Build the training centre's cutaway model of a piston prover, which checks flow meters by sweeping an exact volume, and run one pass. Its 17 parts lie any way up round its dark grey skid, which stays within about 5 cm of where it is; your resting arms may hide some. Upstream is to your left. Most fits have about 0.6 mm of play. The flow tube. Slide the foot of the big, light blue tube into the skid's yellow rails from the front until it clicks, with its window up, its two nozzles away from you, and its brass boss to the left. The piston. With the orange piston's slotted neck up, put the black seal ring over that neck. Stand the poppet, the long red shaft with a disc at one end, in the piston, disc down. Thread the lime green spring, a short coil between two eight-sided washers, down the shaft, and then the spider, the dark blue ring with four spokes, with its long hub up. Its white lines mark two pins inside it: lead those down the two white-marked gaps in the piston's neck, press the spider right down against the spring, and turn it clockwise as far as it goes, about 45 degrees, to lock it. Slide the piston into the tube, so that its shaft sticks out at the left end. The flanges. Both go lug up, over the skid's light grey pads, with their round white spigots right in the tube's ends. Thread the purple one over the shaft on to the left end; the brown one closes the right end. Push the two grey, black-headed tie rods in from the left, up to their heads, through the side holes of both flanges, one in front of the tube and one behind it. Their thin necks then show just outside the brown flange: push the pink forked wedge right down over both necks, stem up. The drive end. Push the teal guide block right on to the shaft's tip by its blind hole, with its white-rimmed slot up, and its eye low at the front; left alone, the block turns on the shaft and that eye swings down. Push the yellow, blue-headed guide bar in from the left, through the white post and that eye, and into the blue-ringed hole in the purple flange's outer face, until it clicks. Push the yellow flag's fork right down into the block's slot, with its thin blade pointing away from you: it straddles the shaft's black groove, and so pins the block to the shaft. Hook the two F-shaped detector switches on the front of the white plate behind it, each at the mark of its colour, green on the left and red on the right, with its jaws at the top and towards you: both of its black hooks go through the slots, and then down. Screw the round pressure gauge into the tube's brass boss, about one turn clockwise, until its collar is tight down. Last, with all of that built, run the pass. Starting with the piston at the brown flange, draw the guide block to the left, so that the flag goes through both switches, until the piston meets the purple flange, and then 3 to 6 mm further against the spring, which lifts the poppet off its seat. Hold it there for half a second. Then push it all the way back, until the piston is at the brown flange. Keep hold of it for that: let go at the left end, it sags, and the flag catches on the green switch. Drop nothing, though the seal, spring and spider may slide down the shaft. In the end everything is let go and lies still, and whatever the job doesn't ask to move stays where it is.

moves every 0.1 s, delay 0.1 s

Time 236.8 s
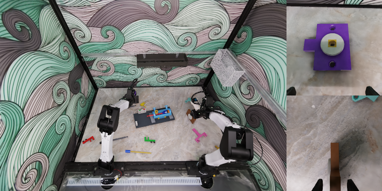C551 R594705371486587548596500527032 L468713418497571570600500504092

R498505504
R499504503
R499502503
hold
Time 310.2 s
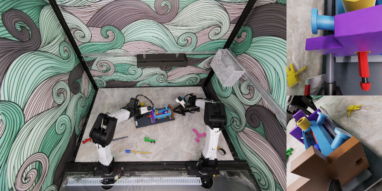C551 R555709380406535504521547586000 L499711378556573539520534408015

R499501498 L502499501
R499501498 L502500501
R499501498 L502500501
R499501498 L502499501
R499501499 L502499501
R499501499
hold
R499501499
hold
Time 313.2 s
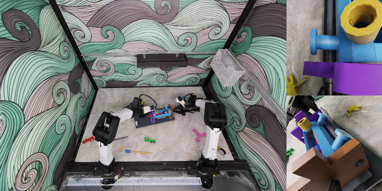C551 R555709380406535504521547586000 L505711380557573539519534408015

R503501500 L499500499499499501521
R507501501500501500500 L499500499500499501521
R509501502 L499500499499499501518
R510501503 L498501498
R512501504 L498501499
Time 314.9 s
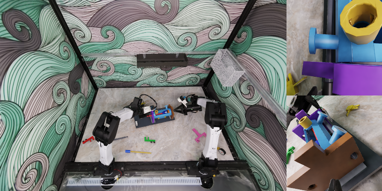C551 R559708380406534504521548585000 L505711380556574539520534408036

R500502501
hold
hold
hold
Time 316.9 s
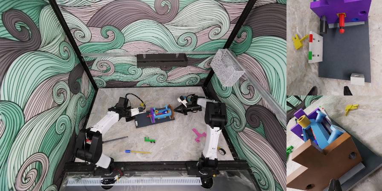C551 R559709381406535504521547586000 L478698363545582535521529407036

L473506473492502504500
L475505472492503504500
L473507470492503504500
L465508467491502505500
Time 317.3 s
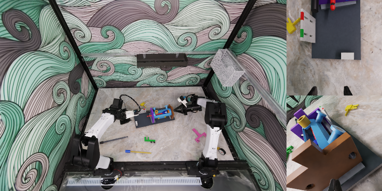C551 R559709381406535504521547586000 L470698358541585532521526406036

L474507473492502504500
L475507473492503504500
L473510471491503505500
L464511466490501505500
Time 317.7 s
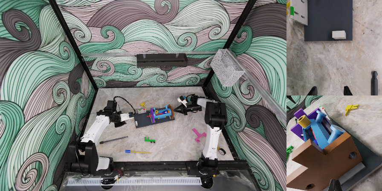C551 R559709381406535504521547586000 L460698352537588529521522405036

L474509472491502504500
L474510472491503505500
L472511470491503505500
L464512466490502506500
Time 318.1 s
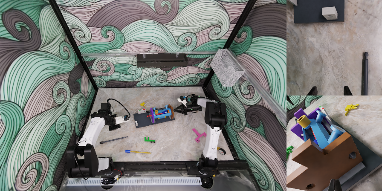C551 R559709381406535504521547586000 L451699345533591525522518404036

L474509472492502505500
L476511471491503505500
L473513469490503505500
L465514465489502506500
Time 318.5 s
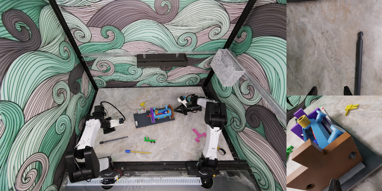C551 R559709381406535504521547586000 L441701340527594521523515404036

L475511472491503504500
L477511471491504504500
L475512469490504504500
L470514466490502504500
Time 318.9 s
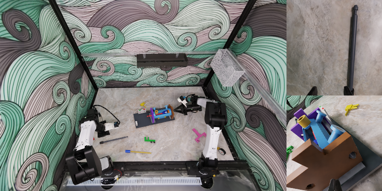C551 R559709381406535504521547586000 L431704333521596517524512404036

L478512471491503503500
L483511474491504502500
L487510477491505501500
L487511477491504501500
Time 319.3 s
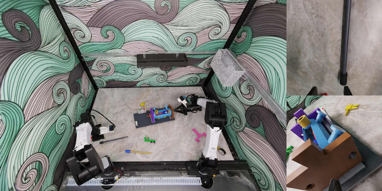C551 R559709381406535504521547586000 L421706327515598513525509404036

L490512477491503500500
L493512479491503499500
L495510481492503498500
L497509484493503498500
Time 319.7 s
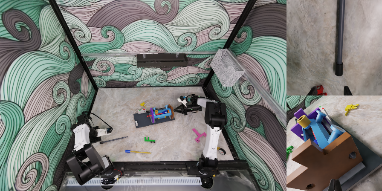C551 R559709381406535504521547586000 L417707324512599511524507403036

L497509484493502498500
L498509484493502498500
L497509485493502498500
L499509487493502497500
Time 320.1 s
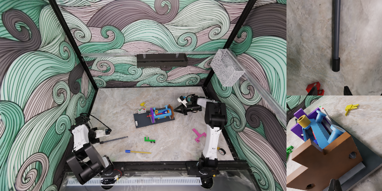C551 R559709381406535504521547586000 L415708322511599509524506403036

L502508489494502497500
L503507490494502497500
L504506491495501497500
L504505492495501497500
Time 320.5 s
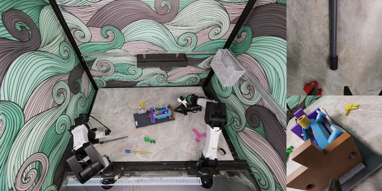C551 R559709381406535504521547586000 L414709321510599507524505403036

L504505492495501497500
L504505492496501497500
L504503493496501497500
L503501494497501498500
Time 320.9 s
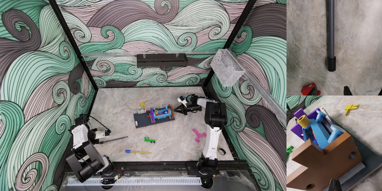C551 R559709381406535504521547586000 L414710320512599505523502403036

L502500497
hold
hold
hold
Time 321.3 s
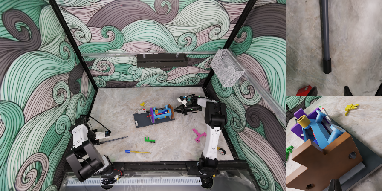C551 R559709381406535504521547586000 L415711319513599503522500402036

hold
hold
L500510505
L500518507
L500523509501501501500
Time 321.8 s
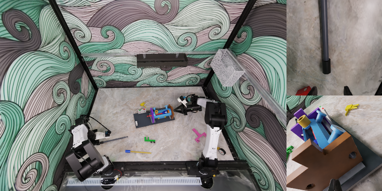C551 R559709381406535504521547586000 L415712319514599502522498402036

L500523509
L499519510503500502500
L498516510504499502500
L498513509503499502500
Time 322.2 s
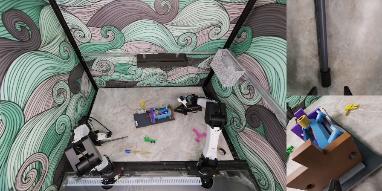C551 R559709381406535504521547586000 L416718319515599500521497402036

L499512508503499502500
L500512506503499501500
L501512505
L501512505
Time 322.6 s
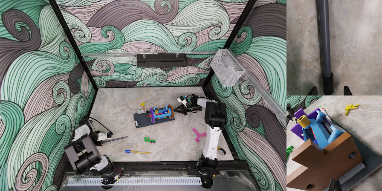C551 R559709381406535504521547586000 L416721320514599501521498402036

L501510506
L501507506
L501504505
L501503504
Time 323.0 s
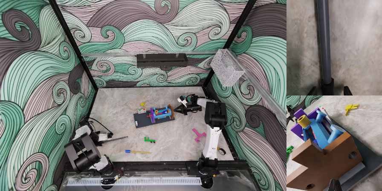C551 R559709381406535504521547586000 L415723321514599502521499402036

L501503503
L501502503
L501501503
L501500502
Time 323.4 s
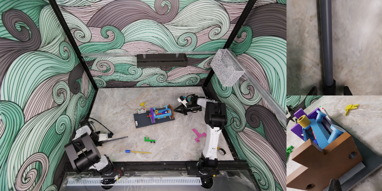C551 R559709381406535504521547586000 L415724321513599503522500402036

L502500501
hold
hold
hold
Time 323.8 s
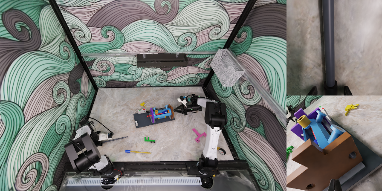C551 R559709381406535504521547586000 L416724321513599503522500402036

hold
hold
L500500500500500500464
L500500500500500500464
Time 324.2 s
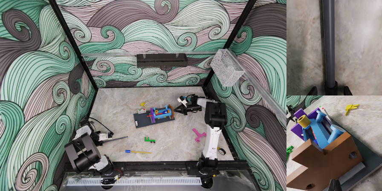C551 R559709381406535504521547586000 L416724322514599503522500402025

L500500500500500500486
L500500500500500500486
L500500500500500500486
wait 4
L500484500
L500468499
L513453508502500501490
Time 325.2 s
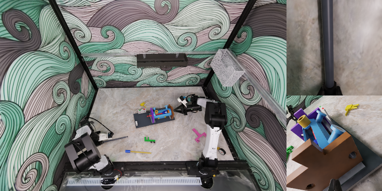C551 R559709381406535504521547586000 L416723321514599503522500402015

L526445516505501501490
L538455517504500500490
L539465513503497498490
L536473513503495498490
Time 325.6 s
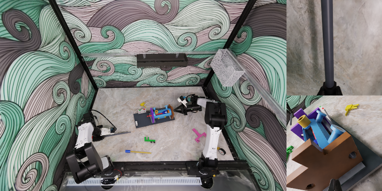C551 R559709381406535504521547586000 L424709328511599510516508402015

L523480510503494499490
L522482515505494500490
L526484520506495500490
L532483526508496501490
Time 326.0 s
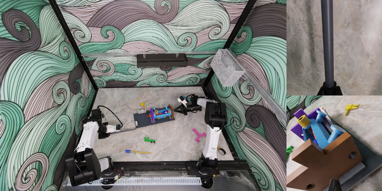C551 R559709381406535504521547586000 L435704331513599511517509402015

L522484524508496501490
L520490527510494502490
L521496530511494503490
L529499535512496503490
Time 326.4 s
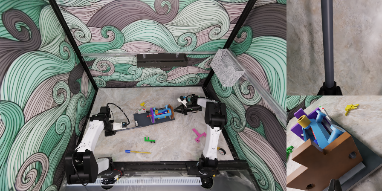C551 R559709381406535504521547586000 L444702335514598514516512402015

L520500530510495503490
L516504530510494503490
L514505530511494503490
L516507529510495502490
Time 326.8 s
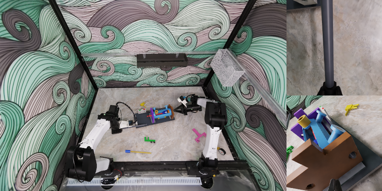C551 R559709381406535504521547586000 L454704340513597520516517403015

L515508526509496502490
L509504523509496502490
L506503521509496502490
L504503520508496502490
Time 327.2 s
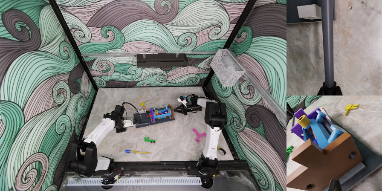C551 R559709381406535504521547586000 L459707344512597523517521404015

L504504518507497502490
L503504517507498502490
L503503516507498502490
L503502516507498502490
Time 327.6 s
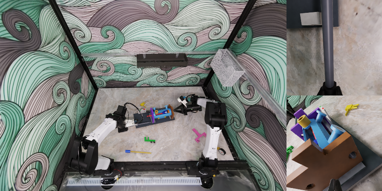C551 R559709381406535504521547586000 L461710346512596525517523404015

L503502517507498502490
L501501515506498502490
L499499514506498502490
L498498512505498501490
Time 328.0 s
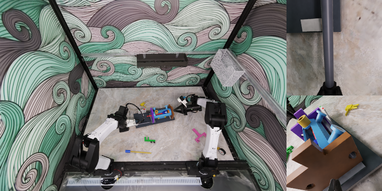C551 R559709381406535504521547586000 L463711348511596527517525405015

L498497512505498501490
L498498511505498501490
L497498511505498501490
L498498509504498501490
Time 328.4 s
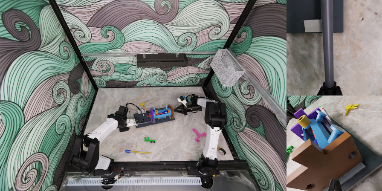C551 R559709381406535504521547586000 L463711349511595528518526405015

L498498506503499501490
L499499504
L499499502
hold
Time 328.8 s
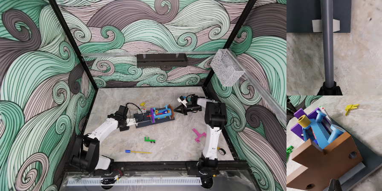C551 R559709381406535504521547586000 L463710350510594532518529406015

hold
hold
L502501501499499502490
L504503502498498504490
L504502503499498504490
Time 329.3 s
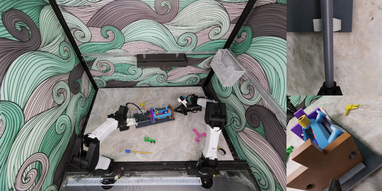C551 R559709381406535504521547586000 L462711350509595531519529406015

L504498504
L501494504
L500495503
L500495503
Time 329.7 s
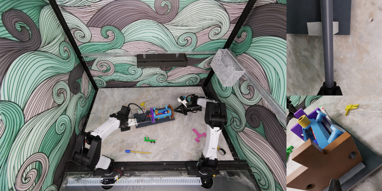C551 R559709381406535504521547586000 L463712350506595530519528406015

L501495503
L501495503
L501496501
hold
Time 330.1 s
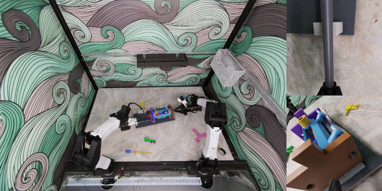C551 R559709381406535504521547586000 L463711352506595532519530407015

hold
hold
hold
hold
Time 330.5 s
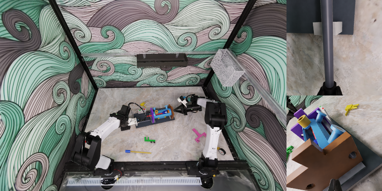C551 R559709381406535504521547586000 L463711351505595531519529406015

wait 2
L503499501
L506499501
L507499501
L506500501
L505501501
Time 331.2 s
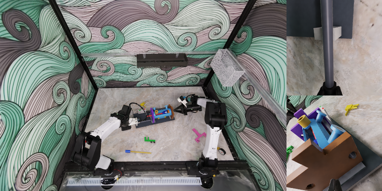C551 R559709381406535504521547586000 L465711351506595531519530406015

L506502502
L507502502
L509503503
L512503504
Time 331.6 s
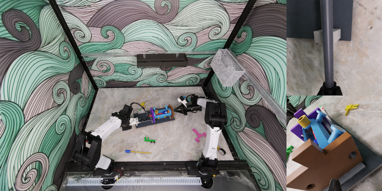C551 R559709381406535504521547586000 L466710351505595530519529406015

L500500500500500500490
L500500500500500500490
L497500499
L498501499
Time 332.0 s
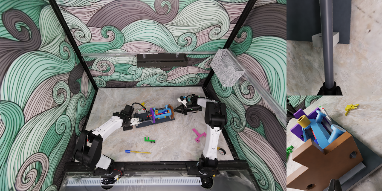C551 R559709381406535504521547586000 L467710351504595530519529406015

L501501499
L503501498
L504501499
L505500500
L506501501
L507501502
L508502502
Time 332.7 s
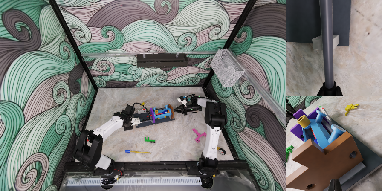C551 R559709381406535504521547586000 L469710351504595530519529406015

L509502502
L509502502
L509502502
L507502502
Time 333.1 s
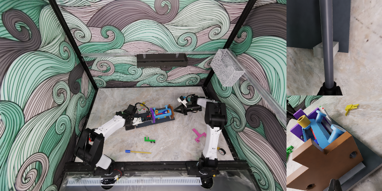C551 R559709381406535504521547586000 L472710351504595530519529406015

L507501502
L508501502
L508501502
L509502502
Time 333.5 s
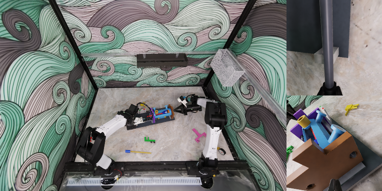C551 R559709381406535504521547586000 L474710352504595530519529406015

L509502502
L508502502
L508502502
L508502502
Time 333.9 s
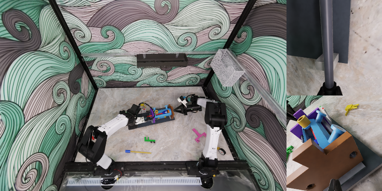C551 R559709381406535504521547586000 L477710353504595530519529406015

L508502502
L508502502
L508502502
L508501502
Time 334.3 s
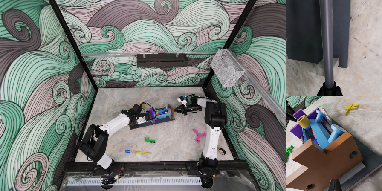C551 R559709381406535504521547586000 L479710353504595530519529406015

L508502502
L509502503
L508502503
L509502503
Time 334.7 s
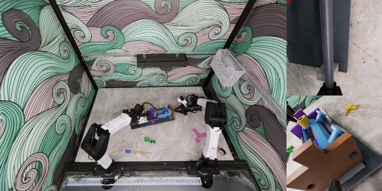C551 R559709381406535504521547586000 L481710354504595530519529406015

L508502502
L508502502
L508502502
L509502503
